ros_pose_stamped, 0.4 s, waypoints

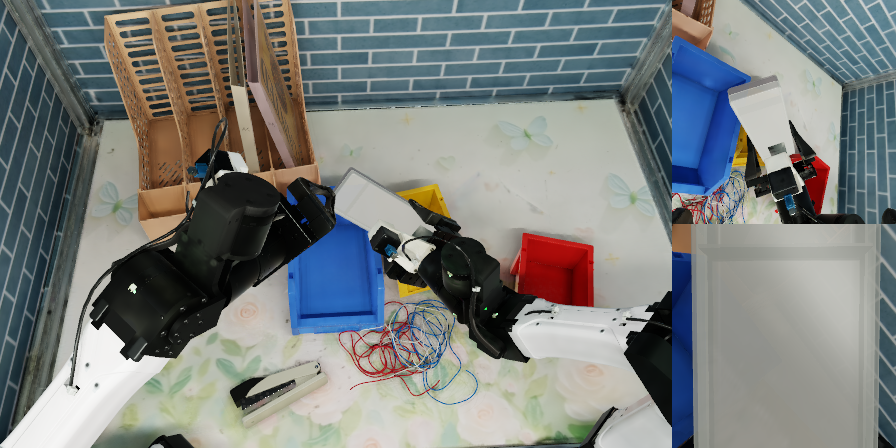R 352 -37 168, 88 42 -23, 46 -58 67, 69. L 248 110 368, 71 -43 -56, 14 -69 71, 88. Camera -138 77 979, 52 -1 -85, -4 -100 -1
right_pose: {position: {x: 0.3522, y: -0.0371, z: 0.1676}, orientation: {x: 0.645, y: 0.449, z: 0.611, w: 0.098}}
right_gripper: {position: 0.0690}
left_pose: {position: {x: 0.2478, y: 0.1097, z: 0.3682}, orientation: {x: 0.856, y: 0.210, z: 0.334, w: 0.333}}
left_gripper: {position: 0.0879}

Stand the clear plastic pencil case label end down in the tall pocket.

right_pose: {position: {x: 0.3204, y: 0.0143, z: 0.2436}, orientation: {x: 0.488, y: 0.407, z: 0.758, w: 0.147}}
right_gripper: {position: 0.0282}
left_pose: {position: {x: 0.2472, y: 0.1096, z: 0.3678}, orientation: {x: 0.856, y: 0.213, z: 0.332, w: 0.335}}
left_gripper: {position: 0.0884}
